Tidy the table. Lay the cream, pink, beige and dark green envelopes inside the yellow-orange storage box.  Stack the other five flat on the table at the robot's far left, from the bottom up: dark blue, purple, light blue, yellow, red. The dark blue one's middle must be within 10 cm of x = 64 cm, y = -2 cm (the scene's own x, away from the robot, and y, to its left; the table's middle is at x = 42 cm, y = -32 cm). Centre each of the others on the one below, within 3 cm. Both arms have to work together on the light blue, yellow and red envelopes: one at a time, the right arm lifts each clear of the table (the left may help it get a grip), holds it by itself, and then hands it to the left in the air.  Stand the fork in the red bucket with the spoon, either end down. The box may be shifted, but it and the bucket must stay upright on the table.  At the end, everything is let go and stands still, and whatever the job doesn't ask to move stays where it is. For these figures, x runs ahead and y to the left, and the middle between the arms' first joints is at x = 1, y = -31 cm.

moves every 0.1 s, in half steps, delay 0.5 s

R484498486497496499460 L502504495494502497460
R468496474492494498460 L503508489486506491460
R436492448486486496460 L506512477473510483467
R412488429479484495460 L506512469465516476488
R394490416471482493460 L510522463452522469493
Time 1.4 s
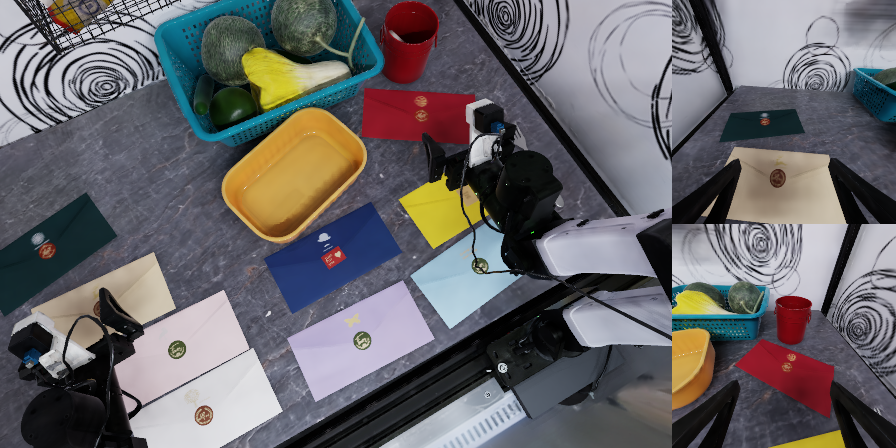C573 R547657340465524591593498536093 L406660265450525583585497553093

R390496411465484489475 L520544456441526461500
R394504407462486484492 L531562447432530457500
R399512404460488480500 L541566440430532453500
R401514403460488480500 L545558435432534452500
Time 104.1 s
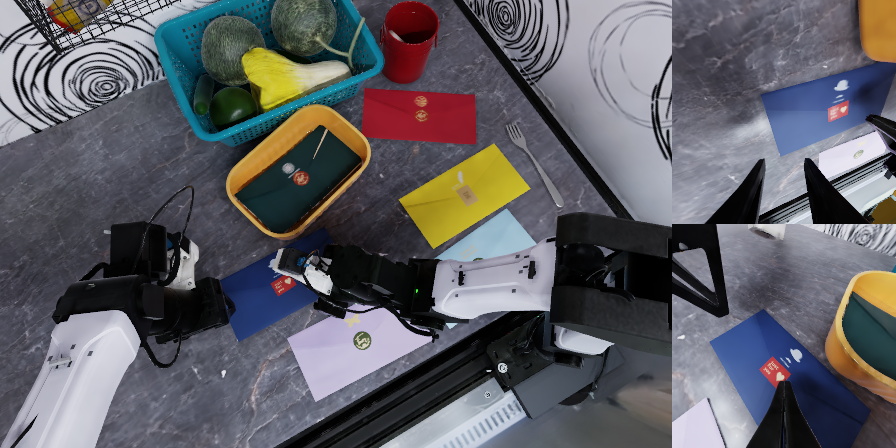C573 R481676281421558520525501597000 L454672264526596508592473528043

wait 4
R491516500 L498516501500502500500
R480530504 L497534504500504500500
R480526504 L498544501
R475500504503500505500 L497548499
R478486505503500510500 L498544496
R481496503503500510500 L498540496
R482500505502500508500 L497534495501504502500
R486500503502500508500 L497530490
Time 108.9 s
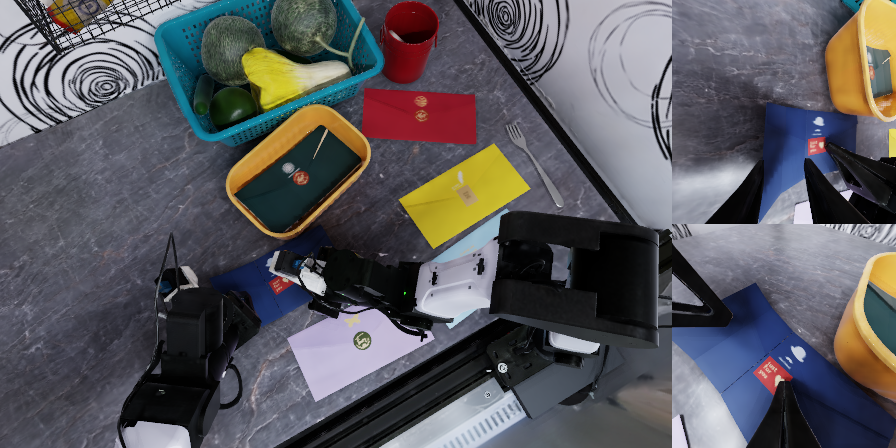C573 R479683282421557521526500597000 L460675268504583555577462551032

R514456497 L496482497506506506497
R528434494 L496482497506504503498
R522438495 L498484501506504503498
R514464497 L497482504508504502498
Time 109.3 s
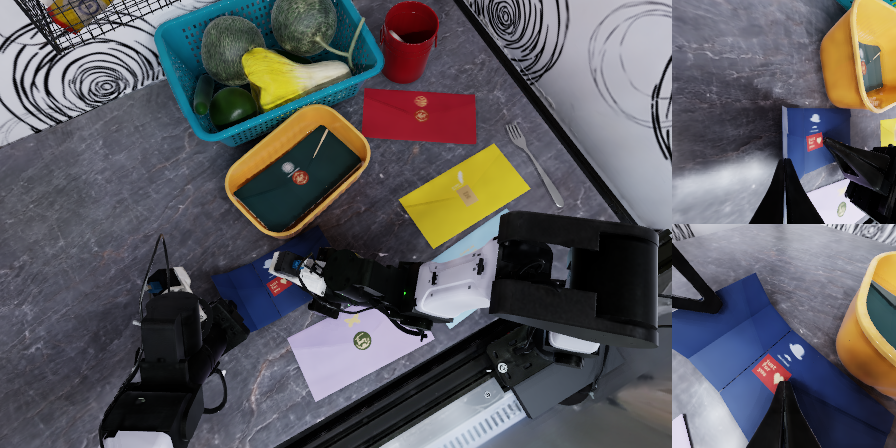C573 R479683281420557520525501597000 L459674267511582556578458546004

R512500496 L498484505508504502498
R511512499499500494500 L499482507508502502498
R507504501 L500484504508502502498
R504500500 L500490504
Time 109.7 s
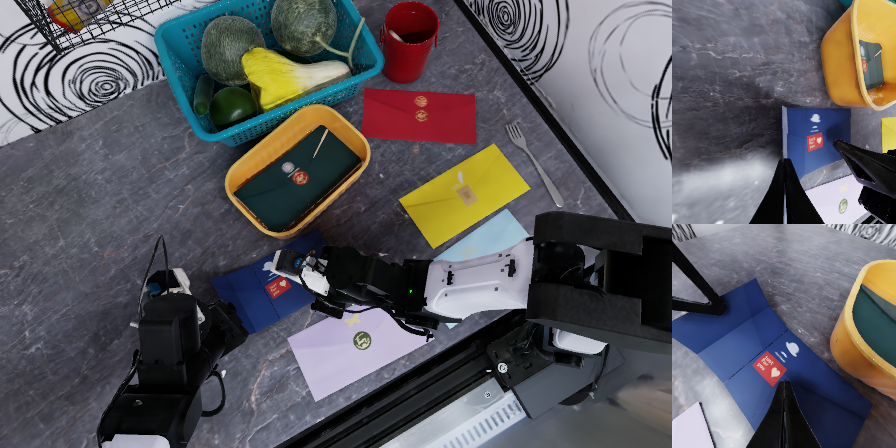C573 R481677281421558520525501597000 L458674266511582556579459546003

L501496502
hold
R500494500
R498494501
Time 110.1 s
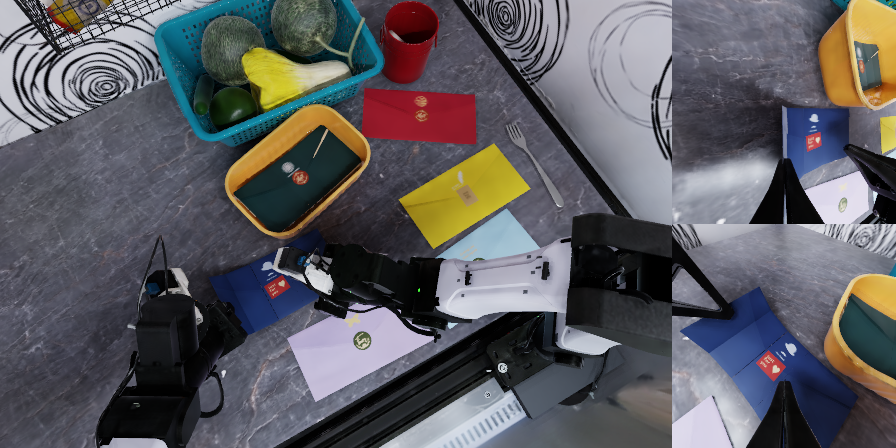C573 R482674281421559519525501597000 L458672267510582557579459545003

R498494501
R498494501
R497494499
R497494499
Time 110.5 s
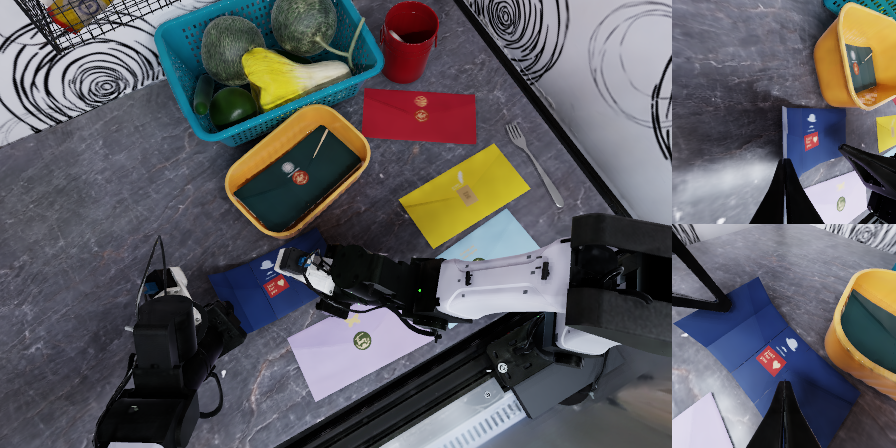C573 R482675281422560519525501597000 L458671267510581558580458543003

R497494499
R496494502
R498496501
hold
